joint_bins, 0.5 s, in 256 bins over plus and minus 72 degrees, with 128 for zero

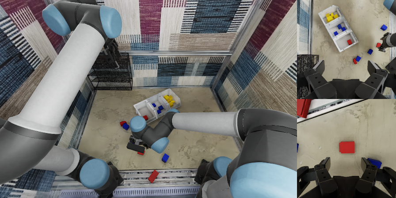R joints -185 -84 129 -134 -90 -112, 168 99 82, -1 -2 -100, 31 95 -2, 62. L joints -155 -96 75 -75 -105 67, 440 199 520, 0 -28 -96, -100 0 0, 85. Camera -106 57 884, 63 -1 -77, -2 -100 -1

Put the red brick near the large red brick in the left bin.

130 130 129 124 128 128 188 128 128 128 128 128 128 255
